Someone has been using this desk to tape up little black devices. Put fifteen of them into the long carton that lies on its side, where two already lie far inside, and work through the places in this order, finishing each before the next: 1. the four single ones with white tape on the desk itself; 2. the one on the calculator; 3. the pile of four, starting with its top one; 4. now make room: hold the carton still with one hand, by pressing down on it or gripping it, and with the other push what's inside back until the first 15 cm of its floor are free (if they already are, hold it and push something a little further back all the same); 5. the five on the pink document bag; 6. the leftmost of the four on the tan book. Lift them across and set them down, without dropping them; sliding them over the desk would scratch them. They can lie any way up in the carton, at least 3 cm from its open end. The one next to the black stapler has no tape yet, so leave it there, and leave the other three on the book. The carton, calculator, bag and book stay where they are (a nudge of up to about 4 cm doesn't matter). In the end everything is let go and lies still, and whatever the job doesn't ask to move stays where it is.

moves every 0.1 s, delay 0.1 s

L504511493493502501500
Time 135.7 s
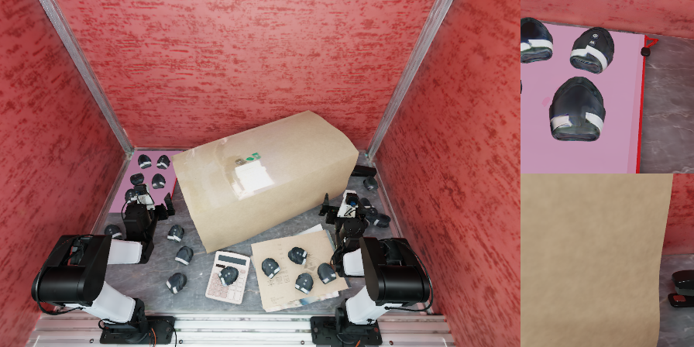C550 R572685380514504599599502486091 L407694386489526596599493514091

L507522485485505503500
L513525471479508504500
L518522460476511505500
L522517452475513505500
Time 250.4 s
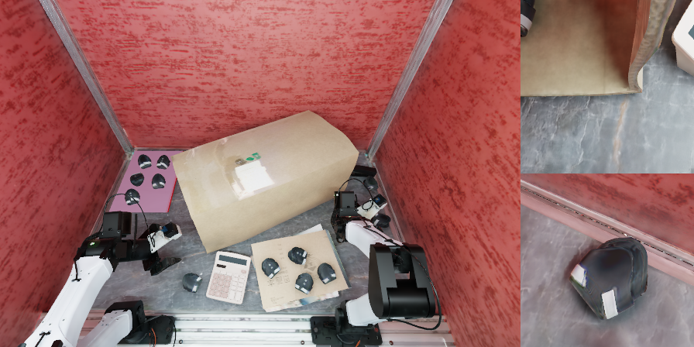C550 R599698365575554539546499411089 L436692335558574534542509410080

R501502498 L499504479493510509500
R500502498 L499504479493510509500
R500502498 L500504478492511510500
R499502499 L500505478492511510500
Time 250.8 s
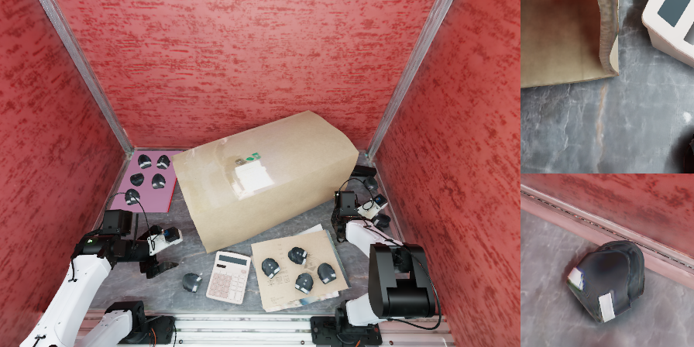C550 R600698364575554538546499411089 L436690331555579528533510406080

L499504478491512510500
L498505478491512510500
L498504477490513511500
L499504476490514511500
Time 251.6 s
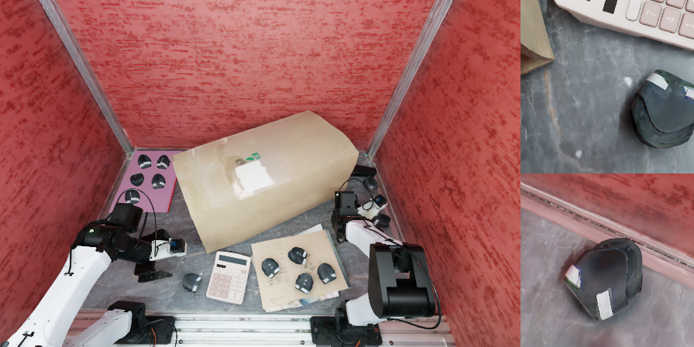C550 R600699364575554538546498411089 L438688323545589508505507400080

L500501480490515509500
L503499486492512506500
L502502489492508504500
L499504491493504504500
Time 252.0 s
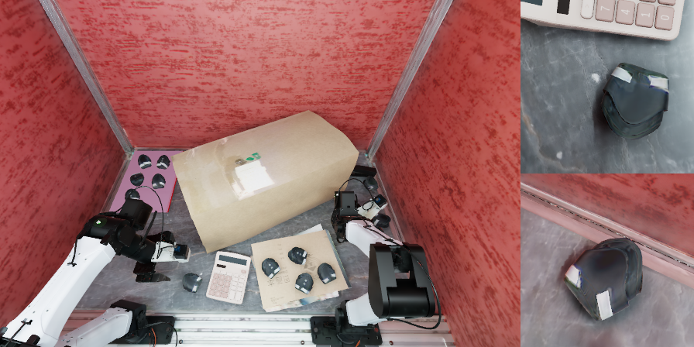C550 R600699364575554538546498411089 L439686320541591500491504400080

L497506491493502503500
L497505491494502503500
L497505492494502503500
L497505492494501503500
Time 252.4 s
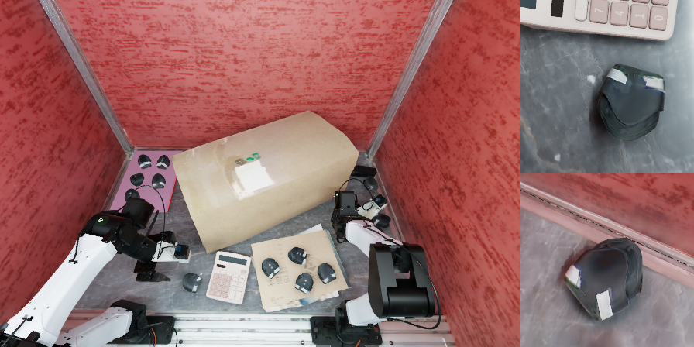C550 R600699364575554538546498411089 L439686320540592498490502400080

L498504493495501502500
L499502495497501501500
L499501497
hold
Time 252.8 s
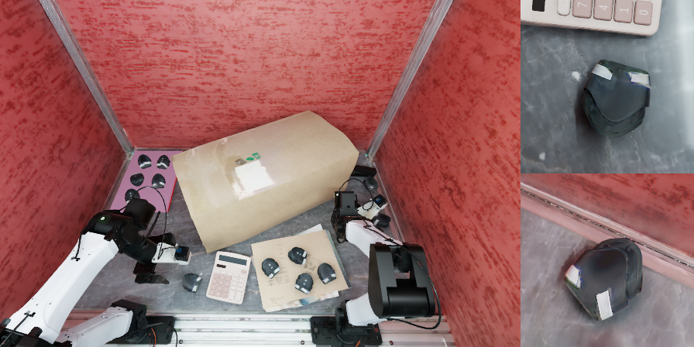C550 R600699364575554538546498411089 L439687318538592494489498401080

hold
hold
hold
R502505501499501503500 L507502504503504493500
R504510502497502506500 L514503507505510487500
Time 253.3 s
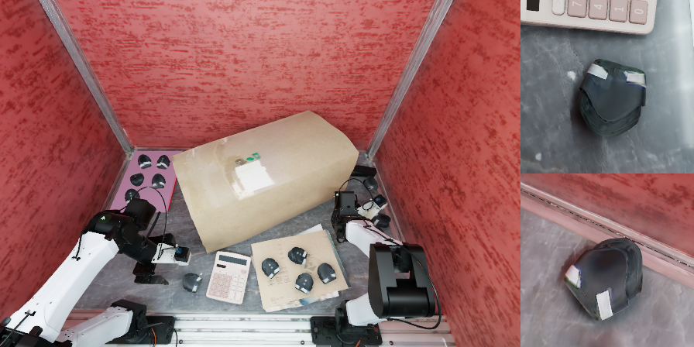C550 R600699364575554538546498411089 L439687318538592494488498401080

R513516510496506509500 L518514509506513477500
R521518518495509512500 L520524511506513470500
R532518533499509511500 L518539509504508468500
R539517542503508509500 L518545509503503469500
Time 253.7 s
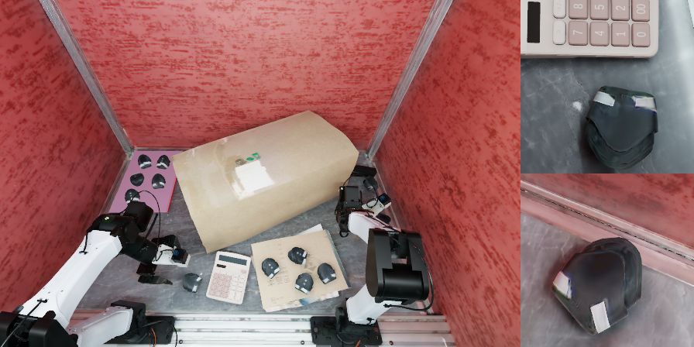C550 R607704369574562528537497407089 L441695319555583489479501402080

R535521534504504505500 L517542506500498478500
R528523525504501501500 L516536505499494486500
R517522514502498500500 L516525506501495492500
R512519510502498500500 L516521504501496495500
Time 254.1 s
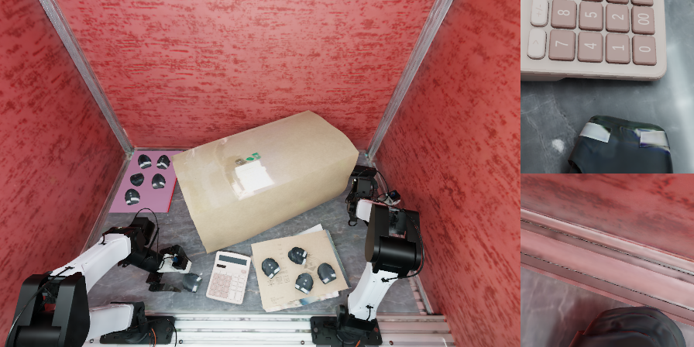C550 R617713376573564523531499405089 L444709318566574487482499402080

R509516505500499501500 L516518502501497496500
R507515499499500501500 L516516501500497496500
R504511499 L513514495498499496500
R502506500 L510512490496500496500
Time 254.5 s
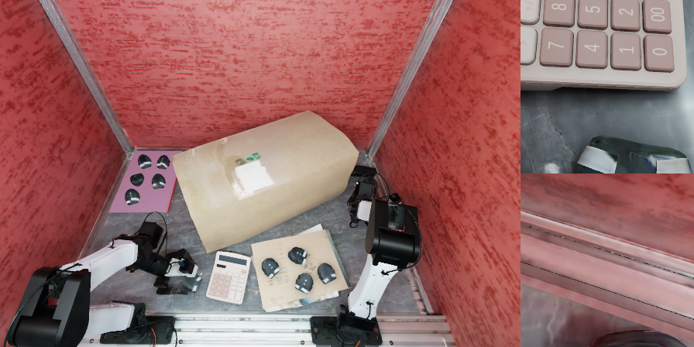C550 R620717376573564522529499404089 L448716318566574487481500402080

R501504500 L507507490496500496500
R500504500 L506503492497499496500
R500504500 L505500496498499496500
R500504500 L505499495497499496500
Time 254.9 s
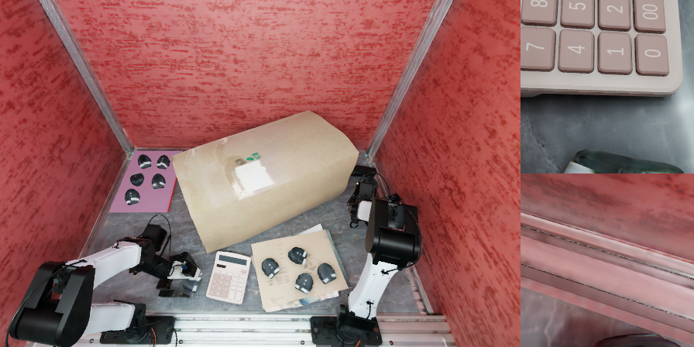C550 R620717376574564522530499404089 L448717317566574486480499402080

R500504499 L505499495497499496500
R500504499 L505499495497499496500
R500503499 L504500495497499497500
L502500496498499498500
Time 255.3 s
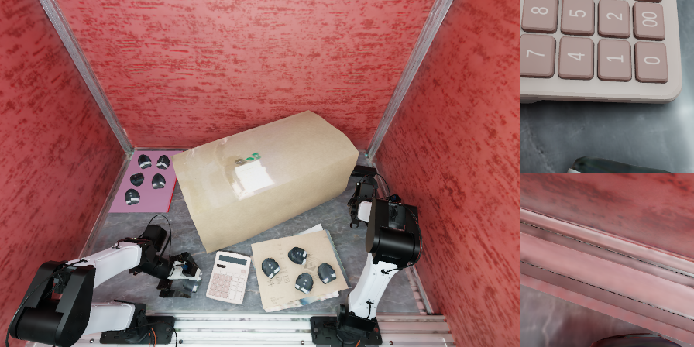C550 R620718376573565523531499405089 L449717316568572485481498402080

L501500498
hold
hold
hold
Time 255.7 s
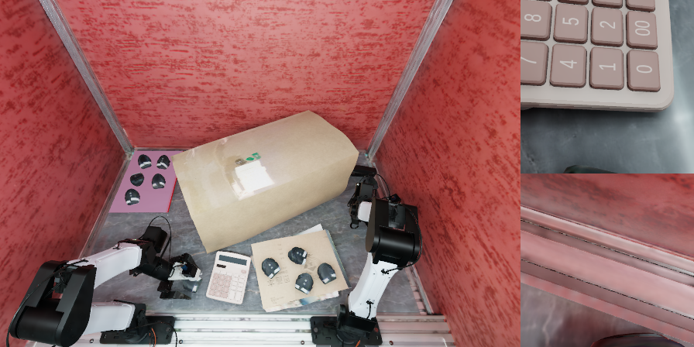C550 R620718376573565523531499405089 L450717315569571485481497402080

hold
R500499500500500500460 L500500501500500500460
R500499500500500500460 L500500500500500500460
R500499500500500500460 L500500501500500500460
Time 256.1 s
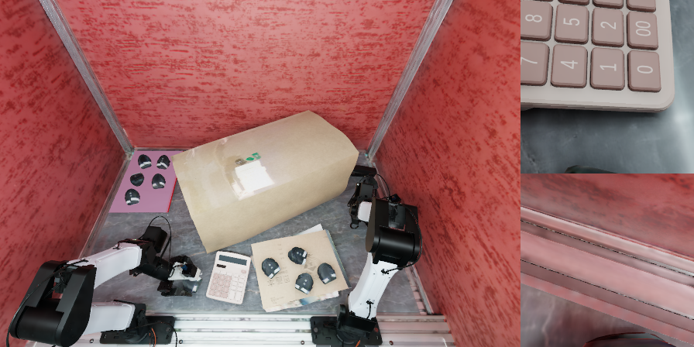C550 R620718376573565523531499405061 L450717315569571485481497402055

R500499500500500500460 L499500500500500500460
R500499500500500500460 L499500500500500500460
R500499500500500500460 L499500500500500500460
hold
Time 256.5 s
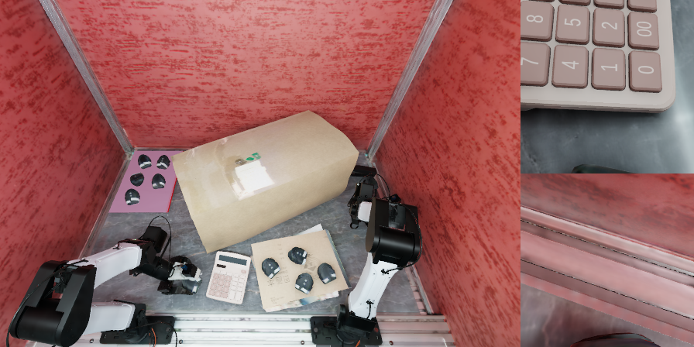C550 R620718376573565523531499405061 L450717315569571485481497402055

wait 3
R500492500501500499490 L499495495497500501490
R500486500503500499490 L499491491495500501490
R491474497503496499490 L498484490496501501490
R483462494503492499490 L498479494499502501490
R461456489501483500490 L498469504501500497490
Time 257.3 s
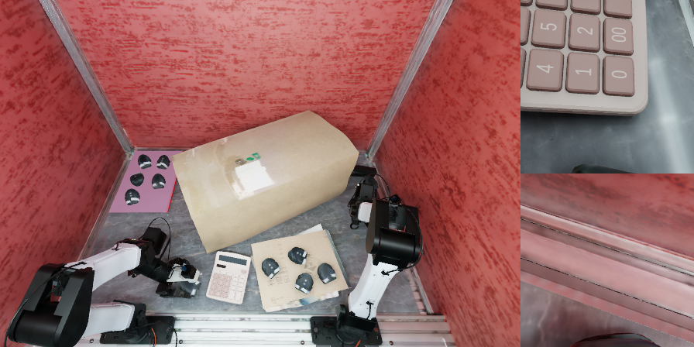C550 R619715374572565524532498405061 L449714312568571481480493402055

R442458487498474501490 L498464511501497494490
R421470482493465501490 L490462540503485488490
R413480478489461500490 L484463566505475483490
R411487474489458499490 L481473585504473482490
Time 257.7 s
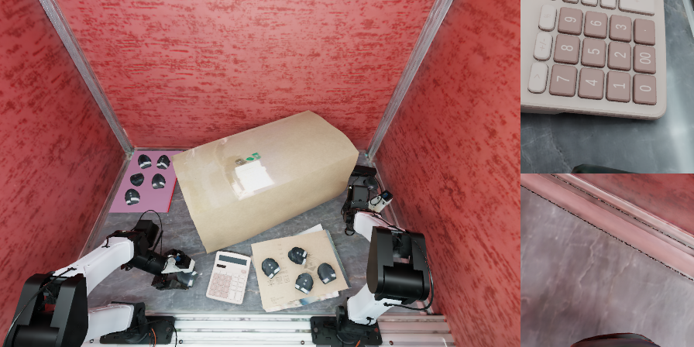C550 R598703369562566543559497420061 L446704323575565493494496400055

R412491473489456498490 L483482592504477483490
R413492472491455497490 L498493588505486489490
R413493472493453496490 L509500582506492495490
R412493472495452495490 L528505568505498500490
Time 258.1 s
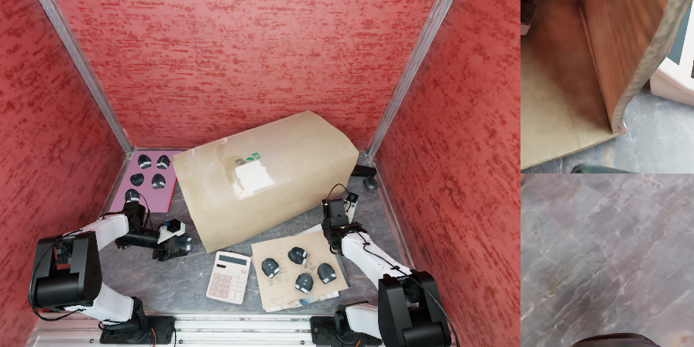C550 R565700360533569564592489463061 L444704351582556507512496401055

R413493471497452495490 L541510557503501503490
R412491472500452496490 L545513543502501505490
R411489471502453497490 L542516536502499508490
R410488470503454498490 L536512530503497507490
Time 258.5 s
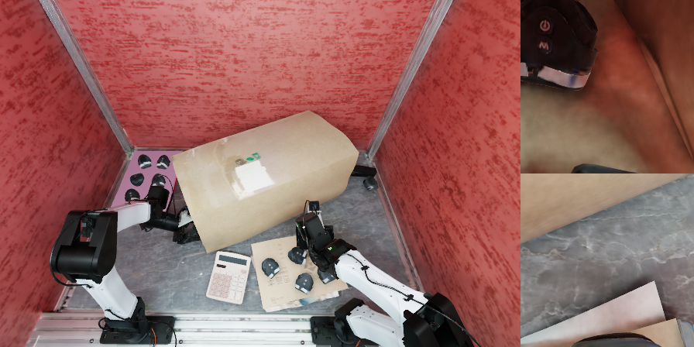C550 R539698352504569572599485508061 L457708359581558502506495400055

R409486469504455498490 L534508527503496506490
R408484469504458500490 L530503526504496504490
R405481470504460502490 L527500525504496503490
R402479470503464505490 L522502524504496504490
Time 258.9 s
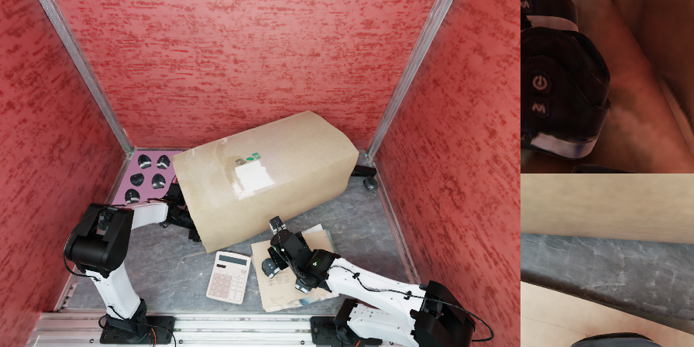C550 R509698339473571564580480556061 L468711362579562500505493400055

R401479470503467507490 L518505522504497505490
R401481470501471509490 L515507517504499505490
R400481470499474511490 L515510513504500505490
R399482471497478514490 L510509510504500504490
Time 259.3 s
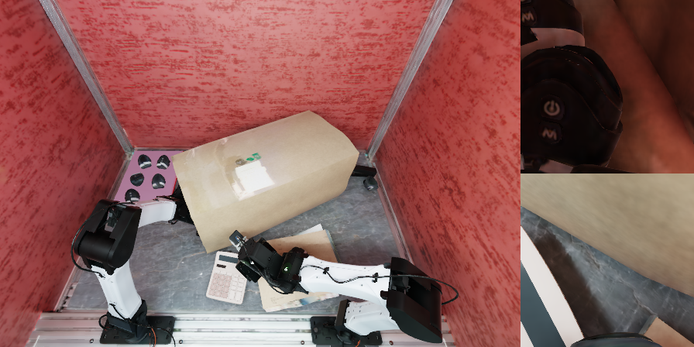C550 R484698331456572553562482576061 L472712364578563499505493400055

R397483472495481517490 L507507509504499504490
R398488476494485519490 L504506510504499504490
R398493480493488520490 L504506510504499504490
R410503489494492519490 L504506510504499503490
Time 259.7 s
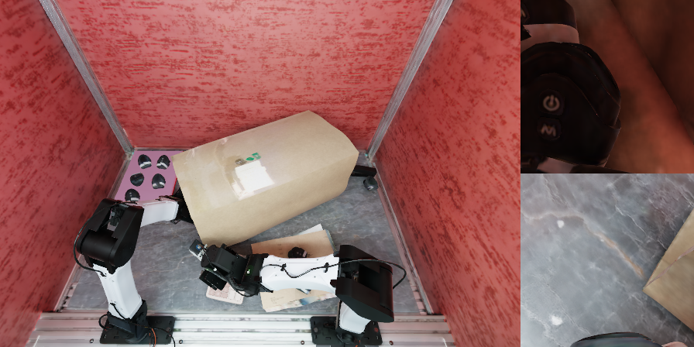C550 R455700325441570540550492586061 L473712364578563499504493400055

R422511495496494518490 L504506510504499503490
R447517499498496514490 L503506509503499503514
R463520501500498510490 L500507508503498503512
R474513500500499509490 L498507508502497503510
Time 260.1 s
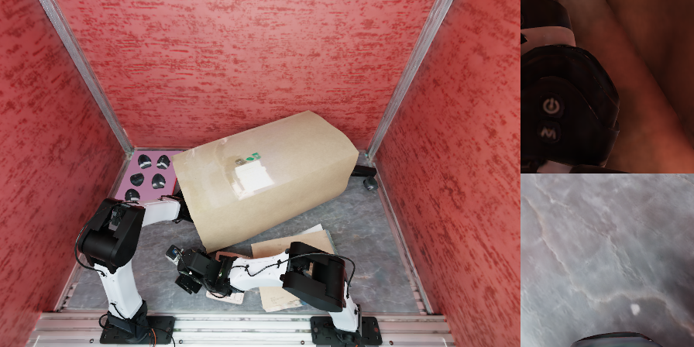C550 R440714325436568536547497588061 L475712363578563498502494400065

R478507500501499508490 L496508510503497504500
R482504499500499507490 L495508511503496504500
R486505498500499505490 L495508511503496504500
R487500498500499505490 L495507510503497503500
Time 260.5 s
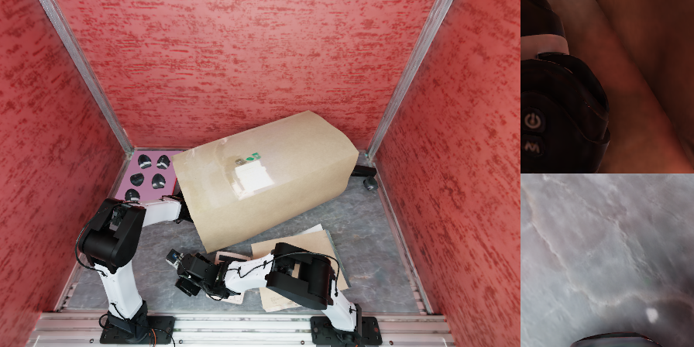C550 R438719325436568536547497588061 L476712363578563498502494400065

R488496498500499505490 L495507510503497503500
R489496497499499504490 L495507510503497503500
R490496497499499504490 L495507510503497503500
R490496497499499504490 L495507510503497503500
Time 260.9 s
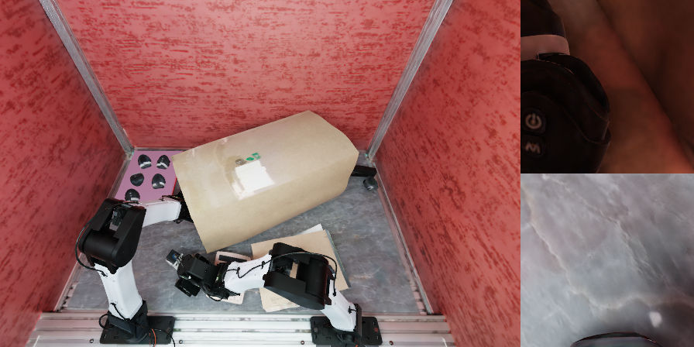C550 R438719325436568536547497588061 L476712363578563498502494400065

R490496497499499504490 L495507510503497503500
R491496497499499504521 L495507510503497503500
R493496497499500503521 L495507510503497503500
R495496498500500502519 L495507510503497503500
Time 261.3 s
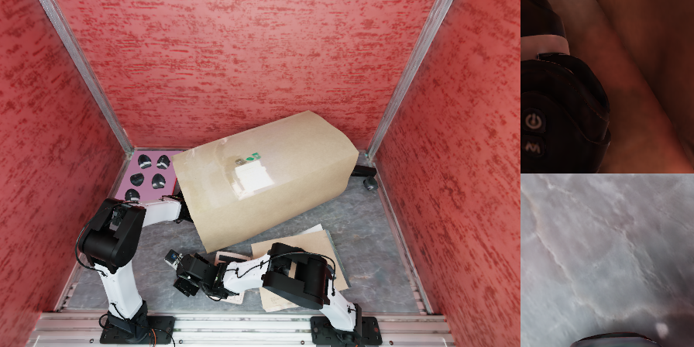C550 R436719325434566535546499589080 L476712363578563498502494400065

R497497498 L495507510503497503500
R498498498 L495507510503497503500
L495507510503497503500
L495507510503497503500
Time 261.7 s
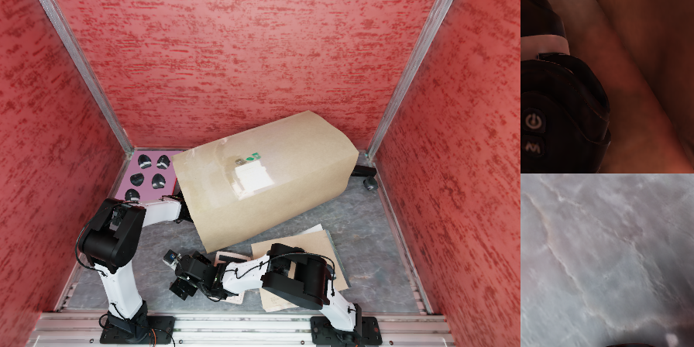C550 R435718325433566535546500589080 L476712363578563498502494400065

L495507510503497503500
L495507510503497503500
L495507510503497503500
L495507510503497503500
L495507510503497503500
L495507510503497503500
L495507510503497503500
L495507510503497503500
L495507510503497503500
L495507510503497503500
L495507510503497503500
L495507510503497503500
L490503505502499501500
L484499500502502498500
L476494497502502496500
L467489495501501494500
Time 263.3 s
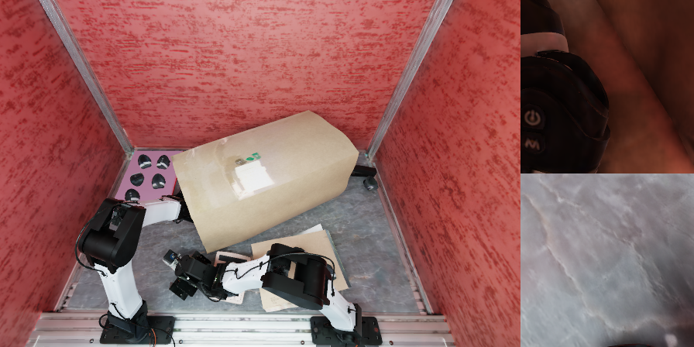C550 R435718325433565535546499589080 L473712364578563498501496400065

L468487495500498494500
L472485495501497495500
L485482495502499495500
L494480495503501495500
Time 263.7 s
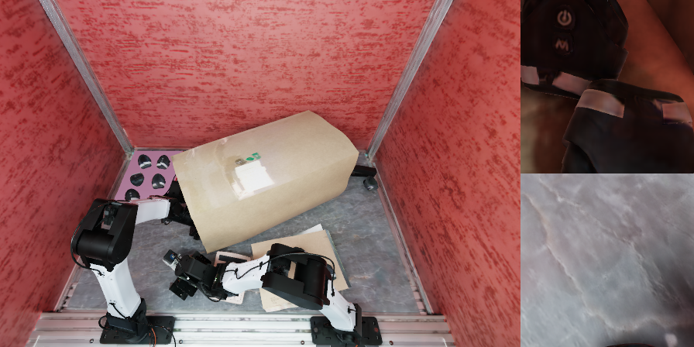C550 R435718325433566535546499589080 L464713365578563502506495400065

L500480495502502494500
L500481495502501494500
L500481495502501494500
L500481495502501494500
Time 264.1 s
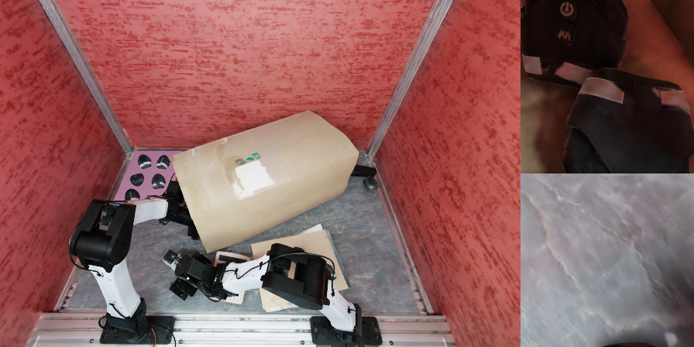C550 R435718325433566535546499589080 L463712365578562502506495400065

L501483496502501495500
L501490497500501497500
L500498497
L500501498
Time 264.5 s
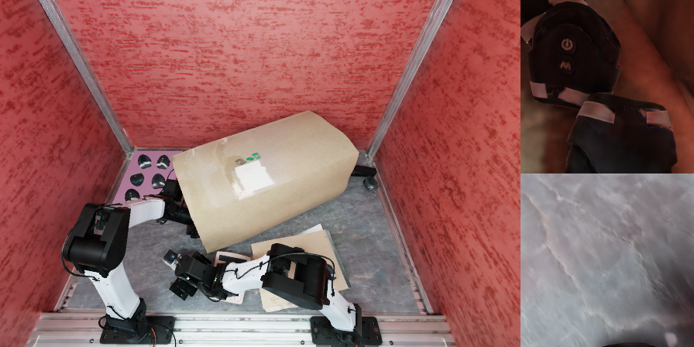C550 R435718325433566535546499589080 L464708364581559502505497400065

hold
hold
hold
hold
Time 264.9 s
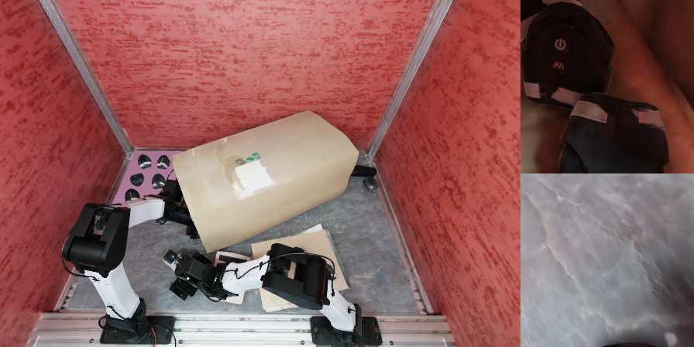C550 R435718325433566535546499589080 L464708363581559501505496400065

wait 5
R507498498499500498500
R514496496499501496500
R526480492498502495500
R536463488499503495500
R549438491499505497500
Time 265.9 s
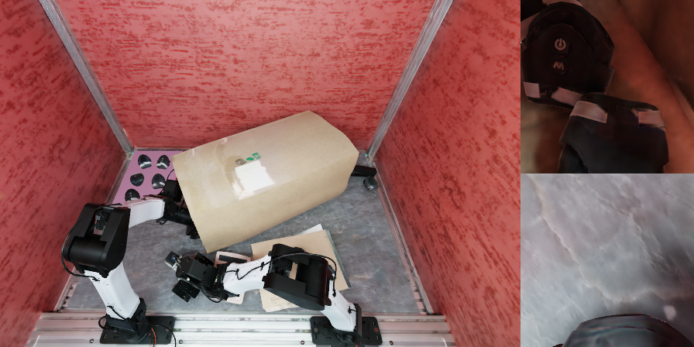C550 R441717322438571535547497588080 L464708363581559501505496400065

R556423495500508498500
R566424505500511498500
R573433512500514496500
R578445519500517494500 L490505498490491505500
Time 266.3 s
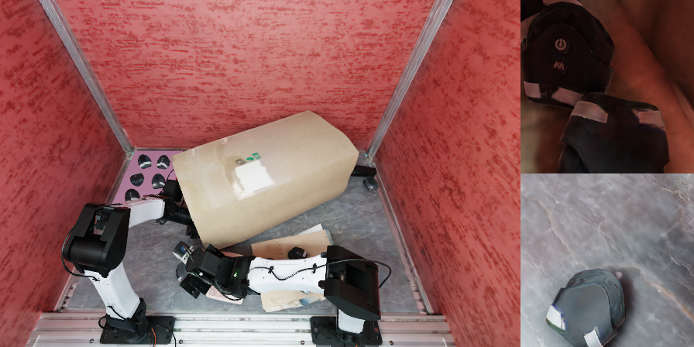C550 R454688321437566540552498585080 L464708364581559501505496400065

R581452526499519493500 L481508495480482510500
R581453530499520494500 L468504492472470515500
R578448532500521496500 L458497490468462517500
R572443533501519498500 L454488485468456518500
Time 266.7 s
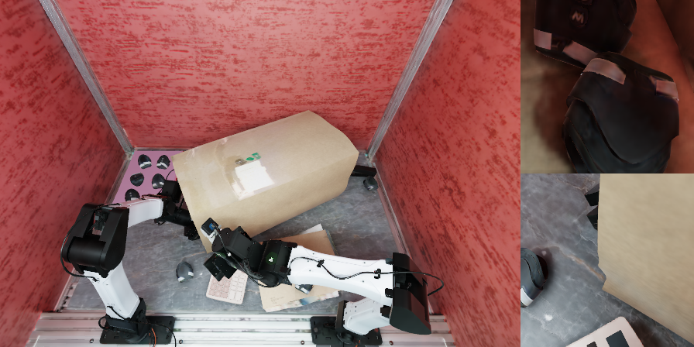C550 R476670330447568551567496574080 L457710363573568504527477406065

R568443533502517498500 L453487480469453518500
R561449540501515498500 L454490472469451518525
R555455546500513497500 L455492467470450518525
R546466558497511497500 L459492464474452517514
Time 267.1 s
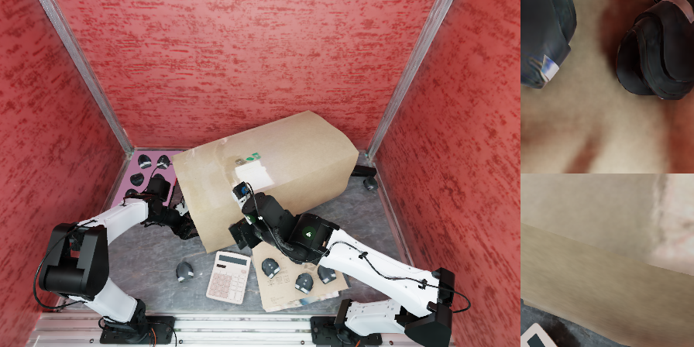C550 R495650345457564564581496559080 L445703359556581514567464435089

R537476565495508497500 L464491463478454516500
R530489573493505497500 L470492463483460515500
R526496575493503498500 L476493464486465514500
R521495568496501501500 L483495466489471512500
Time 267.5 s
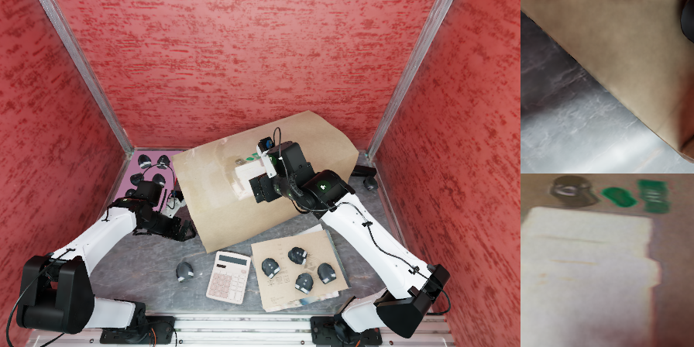C550 R508641372468567567589497545080 L437698351538590519591468472089

R518493561498499503500 L485496468492475511500
R513492543500500503500 L486497470494478510500
R511491531502501503500 L487497471495480510500
R506495514 L489497473496482510500
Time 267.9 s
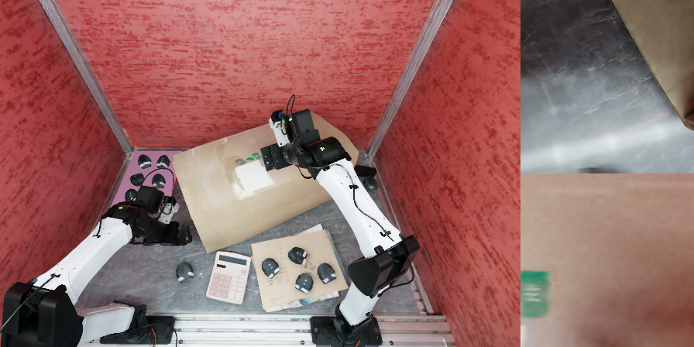C550 R514639391471566569592499540080 L435695342525594521597475495089

R503496504 L490497473497483511500
R501497501 L491497473498484511500
R500497501 L491497474498485511500
R501497501 L491496475499486511500
